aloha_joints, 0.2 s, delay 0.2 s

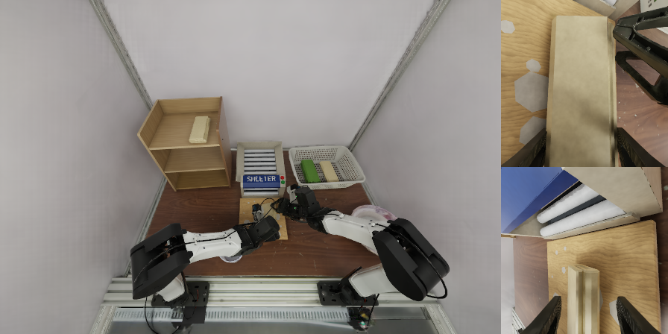R joints 28 89 38 7 -17 49, 319 -77 66, 46 59 -67, -5 -73 -68, 52. L joints -63 97 49 -4 -15 -65, 225 -32 49, 49 -40 -77, 1 -89 46, 70. Camera -42 39 795, 64 1 -77, 0 -100 -1
[-1.098, 1.690, 0.849, -0.074, -0.259, -1.132, 0.78, 0.485, 1.560, 0.666, 0.129, -0.305, 0.863, 0.58]

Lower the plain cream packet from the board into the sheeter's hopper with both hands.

[-1.097, 1.686, 0.843, -0.054, -0.260, -1.123, 0.70, 0.517, 1.609, 0.671, 0.198, -0.274, 0.912, 0.57]
